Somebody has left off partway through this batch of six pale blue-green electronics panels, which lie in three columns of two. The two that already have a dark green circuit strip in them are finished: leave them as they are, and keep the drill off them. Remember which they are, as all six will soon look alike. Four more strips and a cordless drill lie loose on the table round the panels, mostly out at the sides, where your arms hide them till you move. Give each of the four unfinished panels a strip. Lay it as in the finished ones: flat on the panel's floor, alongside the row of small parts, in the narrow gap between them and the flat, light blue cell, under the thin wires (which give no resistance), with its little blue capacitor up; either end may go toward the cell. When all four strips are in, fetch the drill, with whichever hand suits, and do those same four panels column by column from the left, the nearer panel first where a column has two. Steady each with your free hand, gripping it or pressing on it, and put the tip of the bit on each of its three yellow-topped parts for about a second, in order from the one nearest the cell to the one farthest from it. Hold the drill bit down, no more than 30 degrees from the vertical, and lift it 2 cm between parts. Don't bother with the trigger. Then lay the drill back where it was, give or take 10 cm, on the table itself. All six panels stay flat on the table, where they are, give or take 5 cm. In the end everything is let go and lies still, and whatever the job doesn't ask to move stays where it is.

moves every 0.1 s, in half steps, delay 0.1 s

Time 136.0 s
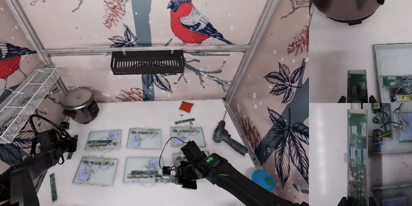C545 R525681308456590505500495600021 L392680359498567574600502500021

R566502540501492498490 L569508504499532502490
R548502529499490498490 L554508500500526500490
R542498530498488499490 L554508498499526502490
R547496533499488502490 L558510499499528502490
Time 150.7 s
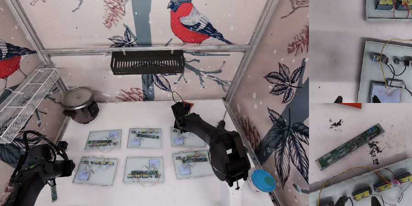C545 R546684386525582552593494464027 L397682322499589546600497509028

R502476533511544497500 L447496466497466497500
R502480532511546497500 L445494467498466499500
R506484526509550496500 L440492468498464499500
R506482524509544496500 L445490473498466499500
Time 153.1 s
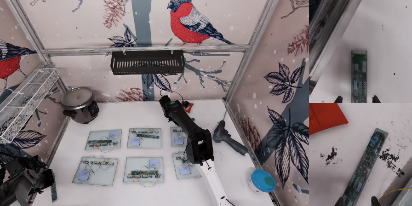C545 R543692402547580538565498424027 L374691310480593532586501551028

R499494502 L501494504
L501494504
L501496504
hold
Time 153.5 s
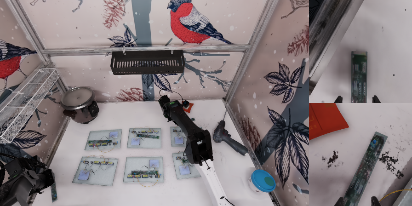C545 R543691402549579538564498423027 L374691310480592534586500551028

R499496502
R499494502
R499492502
R499494502
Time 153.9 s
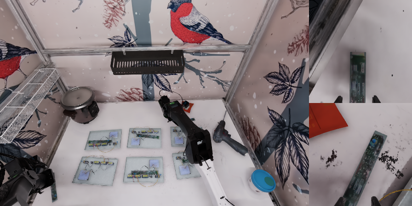C545 R543692402549579538564497423027 L374691310480592534586500551028

R499492502
R499488502
R499490502
R499490502
R499490502
R499490502
R499490502
R499490502
R499490502
R499490502
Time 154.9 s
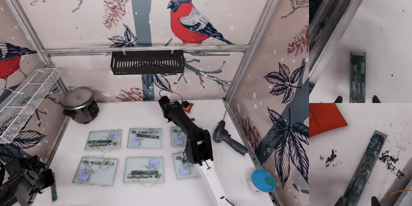C545 R543692402549579538564498423027 L374691310480592534586500551028

R499492502
R500494500
hold
hold
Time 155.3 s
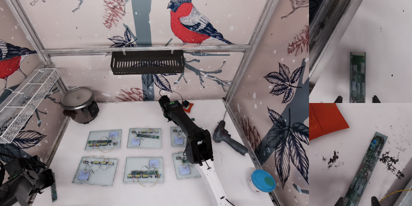C545 R543690402548578539564499423027 L374691310480592534586500551028

R501506498
R501510498
R501510498
R501510498
R501510498
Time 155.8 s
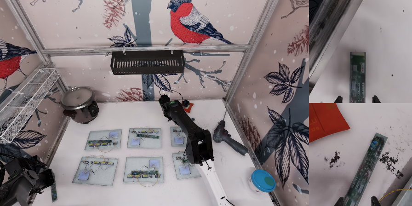C545 R543690402548579539564499423027 L374691310480592534586500551028

R501508498
R497522505498500499520 L497514505500502500519
R495532511498500499520 L494524509500502500519
R494542515498500499510 L493532513500502500510
